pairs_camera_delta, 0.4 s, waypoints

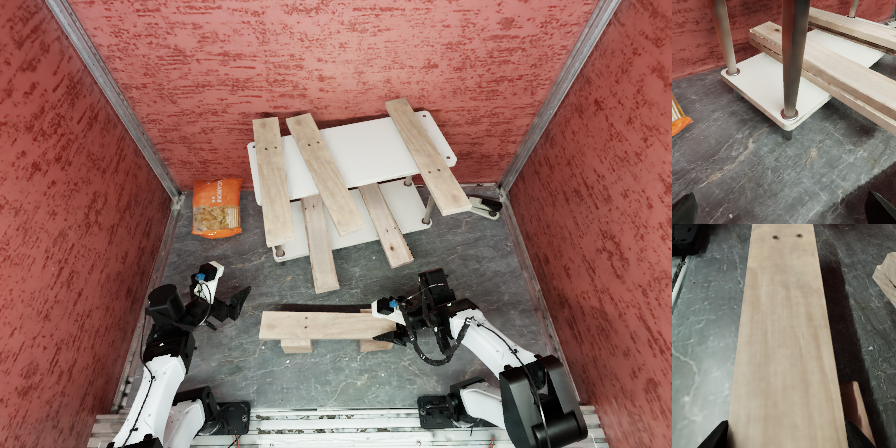R 106 256 910, -82 31 48, 3 -82 58, 61. L -263 148 913, 50 -47 73, 85 41 -32, 92. Camera 1005, -2 -56 -83

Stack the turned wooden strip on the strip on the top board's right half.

R: position x=-11 y=-36 z=-75 rotation rx=+0.7 ry=-9.2 rz=+5.8 grip=-13 | L: position x=-27 y=-27 z=-7 rotation rx=+4.1 ry=-3.9 rz=-8.8 grip=+1
